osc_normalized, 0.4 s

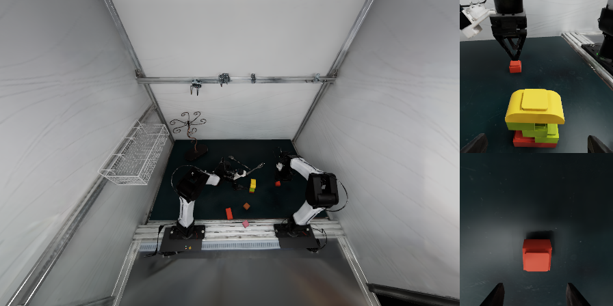R 296 -298 64, 0 1 -100, -4 -100 -1, 55. L 275 -55 92, -16 -95 -26, -99 17 1, 92. Camera -133 65 886, 64 -1 -77, -2 -100 0

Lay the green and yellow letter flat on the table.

[0.000, 0.000, 0.000, 0.000, 0.000, 0.000, -0.19, 0.012, -0.068, -0.018, -0.002, -0.003, -0.015, -0.99]
